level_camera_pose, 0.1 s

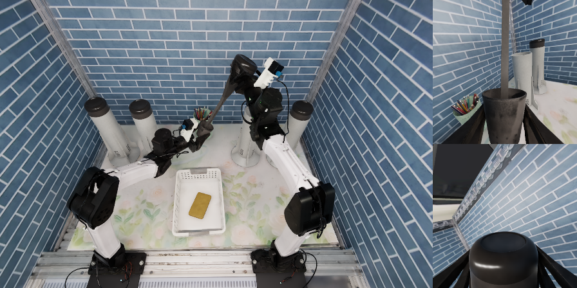R 99 344 623, -25 -42 87, 74 50 45, 86. L -48 604 572, 79 -2 62, 61 18 -77, 56. Camera 881, 1 77 64, 100 -1 0
R525586406475458587574550545086 L488651393579498562561518423056

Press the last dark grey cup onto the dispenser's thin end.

R524586406474459587574549546044 L489649393579497562561519423016
